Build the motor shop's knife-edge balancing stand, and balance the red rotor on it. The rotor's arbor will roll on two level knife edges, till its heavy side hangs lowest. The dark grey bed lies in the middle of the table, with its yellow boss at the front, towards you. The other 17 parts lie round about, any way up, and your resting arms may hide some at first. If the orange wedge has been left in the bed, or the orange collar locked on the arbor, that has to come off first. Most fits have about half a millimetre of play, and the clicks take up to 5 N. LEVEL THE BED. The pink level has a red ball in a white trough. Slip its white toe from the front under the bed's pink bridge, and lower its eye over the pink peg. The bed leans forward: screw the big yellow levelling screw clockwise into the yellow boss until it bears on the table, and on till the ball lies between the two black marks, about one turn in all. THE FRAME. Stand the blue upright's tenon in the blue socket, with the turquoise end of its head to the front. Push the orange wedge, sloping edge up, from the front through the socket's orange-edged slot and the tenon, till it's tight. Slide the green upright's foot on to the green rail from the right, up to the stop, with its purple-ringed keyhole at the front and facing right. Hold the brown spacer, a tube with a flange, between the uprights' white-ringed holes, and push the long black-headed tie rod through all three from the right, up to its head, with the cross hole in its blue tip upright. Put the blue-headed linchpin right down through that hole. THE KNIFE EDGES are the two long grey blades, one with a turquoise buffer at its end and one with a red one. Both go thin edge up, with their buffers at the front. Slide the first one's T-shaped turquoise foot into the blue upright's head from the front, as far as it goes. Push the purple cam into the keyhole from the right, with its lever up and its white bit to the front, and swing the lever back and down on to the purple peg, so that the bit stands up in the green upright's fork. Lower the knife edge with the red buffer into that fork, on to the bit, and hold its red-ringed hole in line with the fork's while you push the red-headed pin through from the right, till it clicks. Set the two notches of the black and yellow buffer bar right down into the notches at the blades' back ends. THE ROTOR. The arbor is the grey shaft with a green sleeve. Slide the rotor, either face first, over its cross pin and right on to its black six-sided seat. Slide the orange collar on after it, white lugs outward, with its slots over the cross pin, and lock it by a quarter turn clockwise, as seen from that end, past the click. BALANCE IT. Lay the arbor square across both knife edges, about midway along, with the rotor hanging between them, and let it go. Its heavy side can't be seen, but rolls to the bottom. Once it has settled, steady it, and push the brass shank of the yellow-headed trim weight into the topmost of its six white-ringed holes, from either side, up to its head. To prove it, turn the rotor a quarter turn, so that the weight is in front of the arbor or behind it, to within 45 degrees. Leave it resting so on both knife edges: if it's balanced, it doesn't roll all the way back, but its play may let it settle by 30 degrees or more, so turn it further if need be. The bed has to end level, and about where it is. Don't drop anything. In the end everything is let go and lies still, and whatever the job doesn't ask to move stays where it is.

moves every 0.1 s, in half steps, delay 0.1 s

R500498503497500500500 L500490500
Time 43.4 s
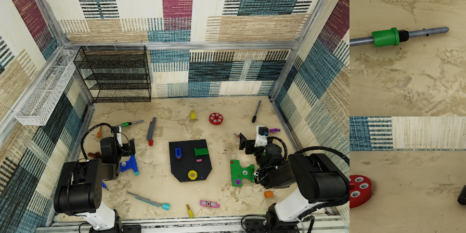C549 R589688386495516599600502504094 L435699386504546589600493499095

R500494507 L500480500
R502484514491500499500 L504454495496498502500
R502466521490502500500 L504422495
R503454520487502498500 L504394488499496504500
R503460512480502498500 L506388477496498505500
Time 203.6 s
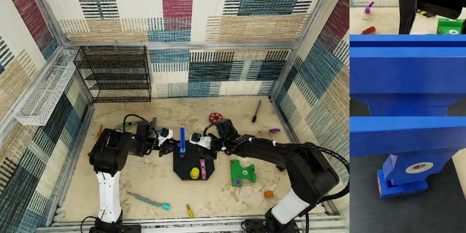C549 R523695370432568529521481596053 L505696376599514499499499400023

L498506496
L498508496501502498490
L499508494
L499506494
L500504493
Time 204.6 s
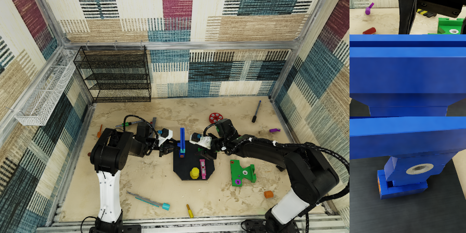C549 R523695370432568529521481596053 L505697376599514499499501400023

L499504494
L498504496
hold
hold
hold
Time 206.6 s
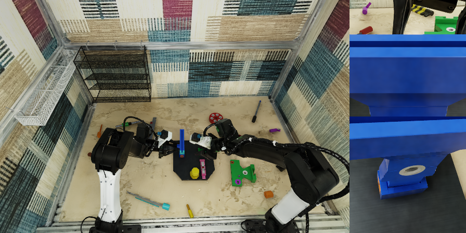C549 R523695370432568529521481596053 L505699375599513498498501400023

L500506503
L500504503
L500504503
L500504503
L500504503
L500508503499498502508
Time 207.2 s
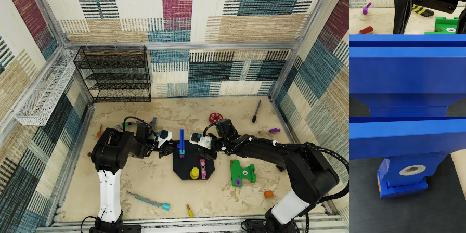C549 R523695370432568529521481596053 L505699375599513498498500400023

L500510503
L500516503
L500522503
L499522502
L499528504499496504500
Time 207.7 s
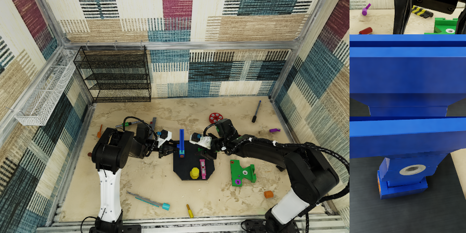C549 R523695370432568529521481596053 L505699375599512497497500400023

L499534504498496506500
L499534504498494506500
L499536504497494508500
L499540504495494506500
L499540504494494508500
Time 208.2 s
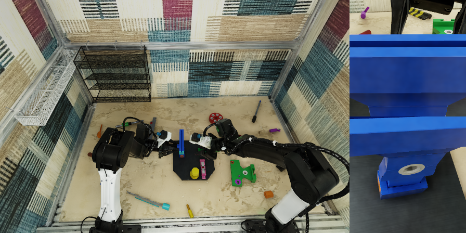C549 R523695370432568529521481596053 L505699375599510496496502400023

L499540504494494508500
L499540504493492510500
L499540504491492509500
L499540504491492509500
L499538504490492510500
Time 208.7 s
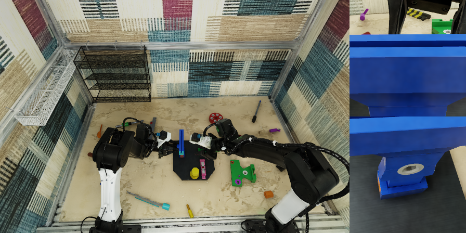C549 R523695370432568529521481596053 L505699375599510496495504400023

L499538504490492510500
L499538504490492510500
L499538504489492509500
L499538504489492509500
L499538504489492509500
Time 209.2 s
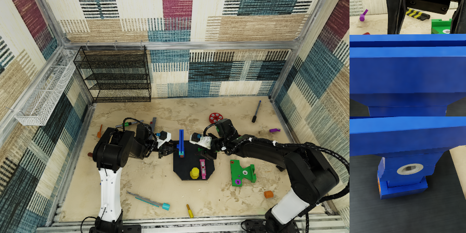C549 R523695370432568529521481596053 L505699375599509495495505400023

L499538504489492509500
L499538504489492509500
L499534504489492509500
L499530504489492509500
L502522504489492509509
L502512504489492509500
L502508504489492509500
L502504504489492509500
L502506504489492509500
L502506504491494509500
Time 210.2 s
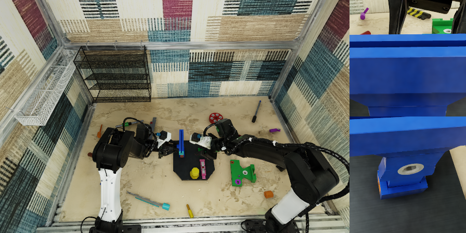C549 R523695370432568529521481596053 L505699375599510496496504400023

L502506504493494507500
L502506504494494508500
L502504504494494508500
L502504504495494506500
hold
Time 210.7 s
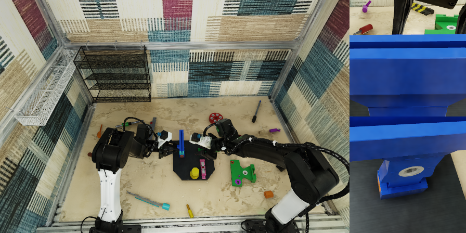C549 R523695370432568529521481596053 L505701375599514499499499400023

L502486501505502496500
L500482500508504496500
L500482500508504496500
L500482500508504496500
L500482500506504495500
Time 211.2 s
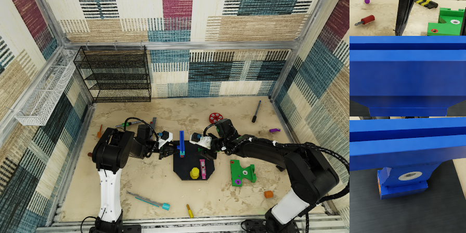C549 R523695370432568529521481596053 L505702375599516500500497400023

L500484500505504496500
L502484501505502496500
L503484500505504496500
L503486500505502496500
L503490500
L501494498
L500496500
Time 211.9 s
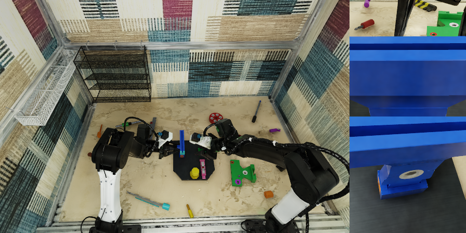C549 R523695370432568529521481596053 L505700375599515499499499400023

hold
L497500500
hold
L497502500
L499502502
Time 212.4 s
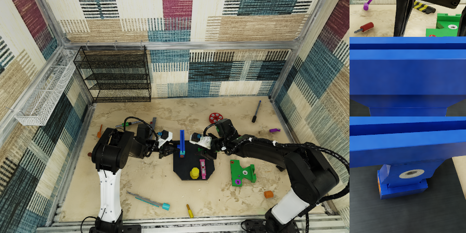C549 R523695370432568529521481596053 L505700375599514499499500400023

hold
L500502503
hold
L502502501
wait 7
L499504502
L499508502
L499512502
L500518500
L500524500
L500528500501498498500
L499532502
L499534502
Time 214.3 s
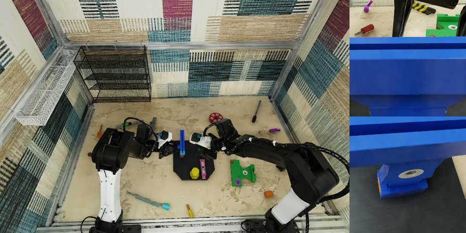C549 R523695370432568529521481596053 L505700375599513499499502400023

L499534502494498501500
L499534502493498503500
L499534502492496504500
L499534502492496504500
L500534503492496504500
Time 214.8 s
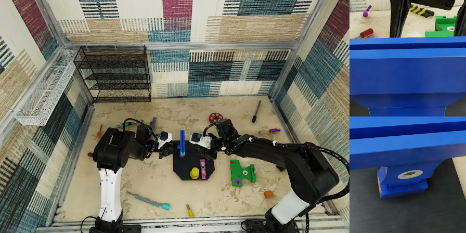C549 R523695370432568529521481596053 L505700375599511498497505400024

L499532502491496506500
L499532504488494506500
L498530503488494506500
L499528502488494506500
L499516502490496503500
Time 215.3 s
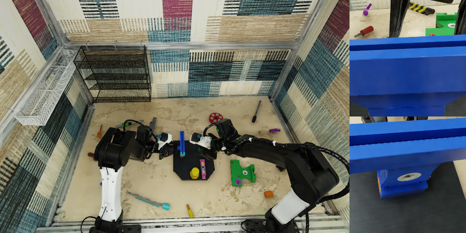C549 R523695370432568529521481596053 L505703375599512499498504400024

hold
L500496497
L501496498
L501496498
L500496497
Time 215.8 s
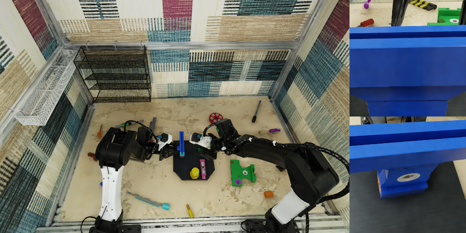C549 R523695370432568529521481596053 L505704375599512499499501400023

L498496499
L500496497
L500496500
L501496498
hold
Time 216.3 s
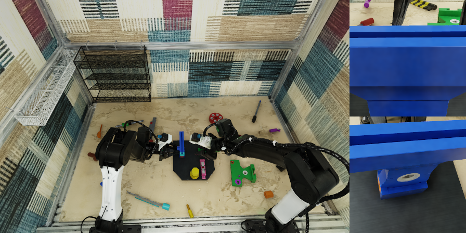C549 R523695370432568529521481596053 L505704375599512499499500400023

hold
hold
hold
R500500500500500500460 L499498502502500501522
R500500500500500500460 L500500503499500502522
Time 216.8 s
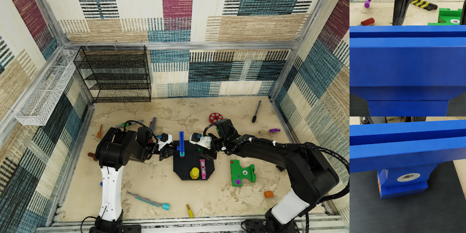C549 R523695370432568529521481596044 L505704375599513500500501400028

R500500500500500500465 L501502498497502500513
R500500500500500500485 L501502496
R512514484495486496500 L493504490496506499500
R523526468489470495500 L484506484493508500500
R548532451480450500500 L474508478491510499500
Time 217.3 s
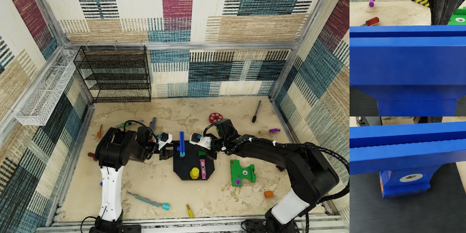C549 R523696369432568526518481597000 L505704376599513502501502400045

R568532443473438507500 L463508473488512499500
R583514474478448521500 L460500481491510499500
R584498499485458534500 L464480489497508493500
R588506522490478537500 L474460498505510489500
R587518536493492537500 L482452502509510487500
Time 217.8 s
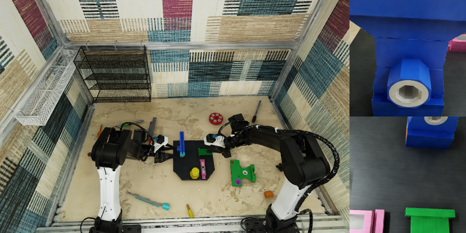C549 R539701370424565503497492600000 L498709375598519502503496400045

R571538521489502529500 L490452500509510487500
R553548509484506523500 L497452498509512484500
R524534498487504515500 L498454496506512485500
R501518496491502513500 L499456494506512485500
R485506497496500509500 L501456496506512485500
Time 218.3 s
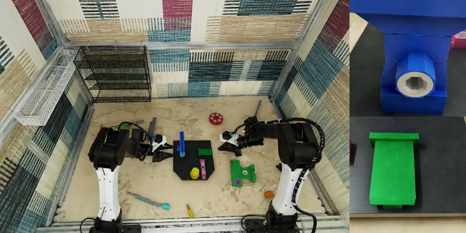C549 R553710377417556504502496600000 L496709375598520503504497400045

R479506492494500508500 L500456497508512486500
R473512483490500507500 L500458497508510486500
R471518472485498507500 L499468494504508488500
R476518468484498506500 L501482491501506491500
R482516470484498506500 L501494491499504494500
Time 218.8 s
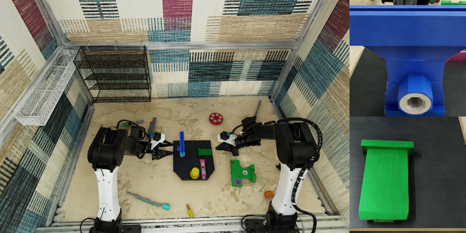C549 R550710378416555505501493600000 L496704376599515501501500400045

R487514471484498506500 L502498494
R490512473484498506500 L501502496
R491512471484498506500 L501506496
R493510473484500506500 L501508496
R493508473485500504500 L500508497
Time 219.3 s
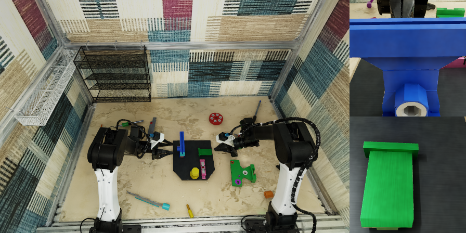C549 R548711378416554504501494600000 L496702375599512499499501400045

R493508473485500504500 L501506498
R494506474486498505500 L500504500
R495504479489498505500 L500504500
R496502485490500503500 L500504500
R498504489493500503500 L500504500
